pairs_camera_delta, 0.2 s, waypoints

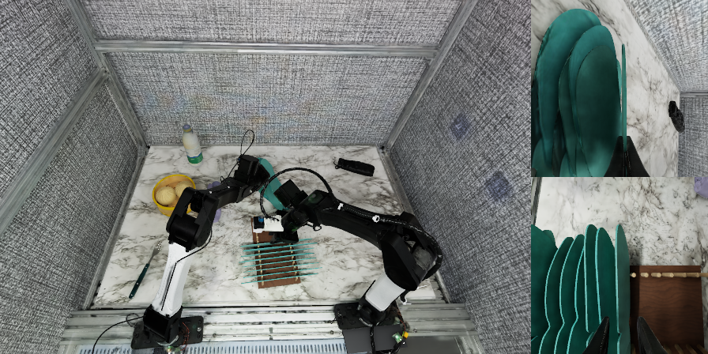R 25 201 856, -51 58 64, -12 -78 61, 26. L 6 -9 1074, 49 -19 85, 61 -62 -49, 2. Camera 896, 3 -61 -79

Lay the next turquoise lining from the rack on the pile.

R: position x=+0 y=-2 z=-1 rotation rx=+0.3 ry=-0.7 rz=-0.1 grip=-1 | L: position x=+0 y=-1 z=-1 rotation rx=+0.1 ry=+0.1 rz=+0.0 grip=-2
